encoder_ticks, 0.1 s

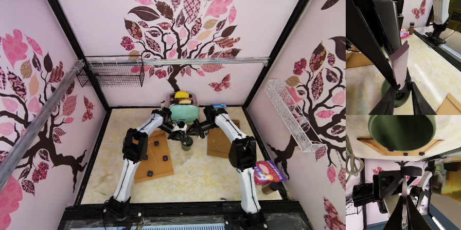R joints 18 138 126 -76 -69 91, 400 -7 182, -28 89 -36, -95 -30 -2, 9. L joints -18 139 119 -70 66 88, 394 10 135, -29 -86 -42, -95 30 3, 30. Camera -85 39 907, 65 5 -76, 8 -100 0
2256,3620,3484,1181,1263,3086,9,1842,3625,3398,1250,2801,3045,30

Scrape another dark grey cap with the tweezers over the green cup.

2253,3626,3490,1124,1248,3091,0,1845,3628,3400,1263,2796,3049,19
